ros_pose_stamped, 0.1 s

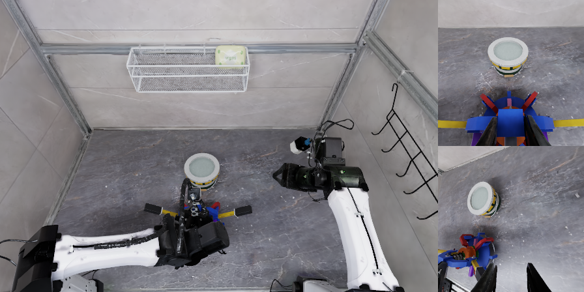R 299 -251 248, 52 42 -74, 8 -89 -45, 33. L 228 7 184, 86 -3 -50, -4 -100 0, 28. Camera -120 -51 885, 65 -1 -76, -2 -100 0
right_pose: {position: {x: 0.2987, y: -0.2508, z: 0.2485}, orientation: {x: -0.933, y: 0.024, z: -0.274, w: 0.233}}
right_gripper: {position: 0.0332}
left_pose: {position: {x: 0.2284, y: 0.0073, z: 0.1843}, orientation: {x: 0.867, y: -0.016, z: 0.498, w: 0.009}}
left_gripper: {position: 0.0277}

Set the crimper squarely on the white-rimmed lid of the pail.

right_pose: {position: {x: 0.2988, y: -0.2510, z: 0.2483}, orientation: {x: -0.933, y: 0.025, z: -0.274, w: 0.233}}
right_gripper: {position: 0.0342}
left_pose: {position: {x: 0.2232, y: 0.0075, z: 0.2143}, orientation: {x: 0.868, y: -0.019, z: 0.496, w: 0.007}}
left_gripper: {position: 0.0167}
